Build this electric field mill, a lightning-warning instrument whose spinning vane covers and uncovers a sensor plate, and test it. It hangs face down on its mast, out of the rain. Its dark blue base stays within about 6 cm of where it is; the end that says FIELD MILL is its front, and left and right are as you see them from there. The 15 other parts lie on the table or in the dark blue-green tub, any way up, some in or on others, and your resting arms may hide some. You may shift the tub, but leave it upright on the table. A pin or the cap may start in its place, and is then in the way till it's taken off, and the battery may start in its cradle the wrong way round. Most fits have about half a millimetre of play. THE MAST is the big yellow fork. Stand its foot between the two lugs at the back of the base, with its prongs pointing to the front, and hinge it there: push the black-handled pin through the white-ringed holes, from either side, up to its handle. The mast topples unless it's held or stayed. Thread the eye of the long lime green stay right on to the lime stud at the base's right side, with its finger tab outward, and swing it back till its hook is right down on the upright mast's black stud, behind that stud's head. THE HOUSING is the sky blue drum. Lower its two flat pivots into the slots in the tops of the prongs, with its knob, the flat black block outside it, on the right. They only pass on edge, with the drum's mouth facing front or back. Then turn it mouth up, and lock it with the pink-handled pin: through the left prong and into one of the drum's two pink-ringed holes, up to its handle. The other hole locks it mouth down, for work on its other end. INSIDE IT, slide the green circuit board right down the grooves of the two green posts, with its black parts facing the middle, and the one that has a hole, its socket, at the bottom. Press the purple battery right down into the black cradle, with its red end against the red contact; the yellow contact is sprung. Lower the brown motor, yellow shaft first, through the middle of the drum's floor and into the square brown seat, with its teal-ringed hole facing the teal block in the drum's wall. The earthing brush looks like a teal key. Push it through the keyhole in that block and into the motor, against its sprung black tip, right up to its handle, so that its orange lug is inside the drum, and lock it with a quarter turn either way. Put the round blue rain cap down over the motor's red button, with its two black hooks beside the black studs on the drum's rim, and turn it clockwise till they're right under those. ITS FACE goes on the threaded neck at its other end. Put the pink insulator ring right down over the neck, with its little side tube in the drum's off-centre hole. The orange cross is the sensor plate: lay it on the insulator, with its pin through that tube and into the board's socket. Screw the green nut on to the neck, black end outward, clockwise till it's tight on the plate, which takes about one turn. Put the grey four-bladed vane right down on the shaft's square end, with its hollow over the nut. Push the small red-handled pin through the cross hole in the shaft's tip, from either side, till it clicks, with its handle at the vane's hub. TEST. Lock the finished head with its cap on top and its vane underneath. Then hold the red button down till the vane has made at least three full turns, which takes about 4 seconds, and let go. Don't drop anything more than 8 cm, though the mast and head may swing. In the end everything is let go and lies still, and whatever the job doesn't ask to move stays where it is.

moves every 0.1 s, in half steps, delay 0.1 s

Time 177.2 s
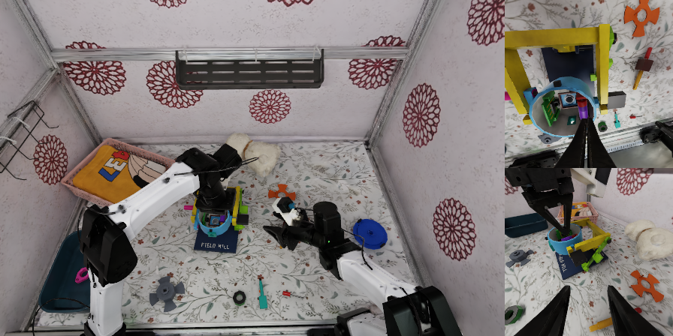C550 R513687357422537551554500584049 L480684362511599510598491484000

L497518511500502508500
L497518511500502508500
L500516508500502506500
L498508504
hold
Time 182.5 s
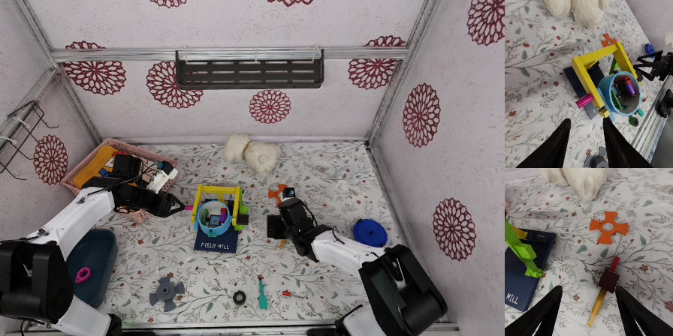C550 R525707369484573566599515508071 L443684368561572533573465441044

R544512508500558480500 L471472478567526480500
R542508507503556480500 L472472474567526483500
R535498511509550483500 L475474471565524487500
R527494513513544485500 L479474470564524489500
R521492510512532489500 L492472480553520491500
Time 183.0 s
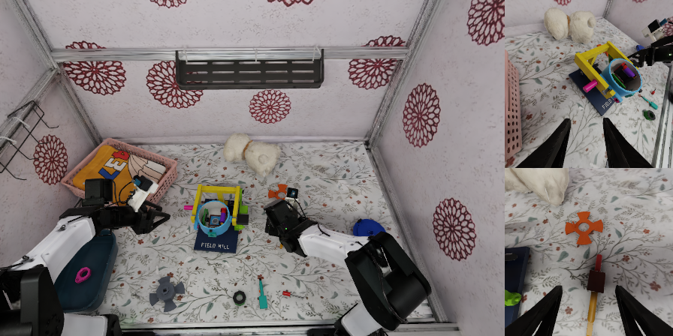C550 R529709371508573568598507481071 L434686361568556546566479428044

R520508506507524487500 L496474479548518493500
R521520502503518486500 L498474480544516494500
R520530500500514486500 L493480476541514494500
R513520502500510489500 L499478482533512494500
R511506503504508493500 L502480484528512495500
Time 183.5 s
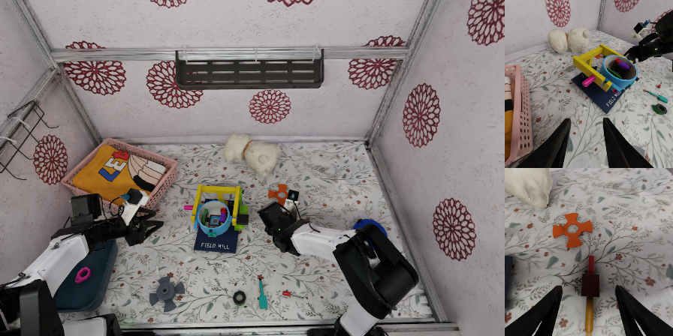C550 R531712371517572567596503472071 L431687357571547553563492423044

R508498503506508494500 L505482485523510495500
R506498503504506493500 L502488482520508495500
R507500502503506494500 L502490479520508495500
R506500500503504494500 L500490480520506495500
R506500500502504496500 L502488482520506495500
